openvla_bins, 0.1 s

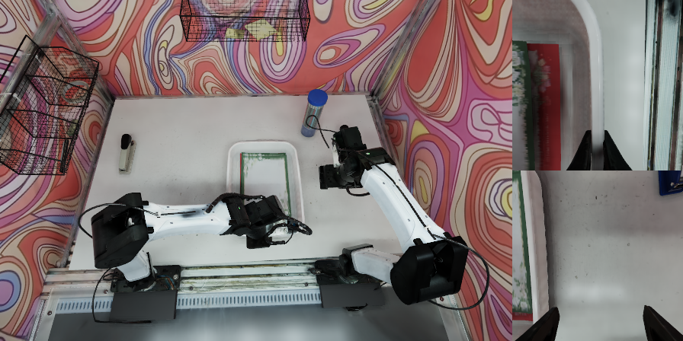R 241 32 847, -1 21 98, 100 -4 2, 74. L 33 200 843, 34 41 85, 3 89 -45, 9. Camera 900, 1 -49 -87

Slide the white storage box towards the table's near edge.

128 128 128 128 128 128 209 128 128 128 128 128 128 0
